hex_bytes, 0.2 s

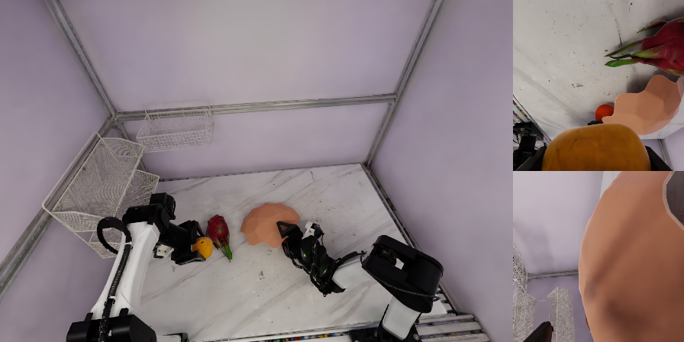R 68 763 429, -51 24 83, 16 97 -18, 69. L -195 667 321, 46 88 13, -15 -7 99, 66. Camera 869, -2 72 70, 100 3 0

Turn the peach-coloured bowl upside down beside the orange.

8068C98197A77F18053F2800800800800800800813
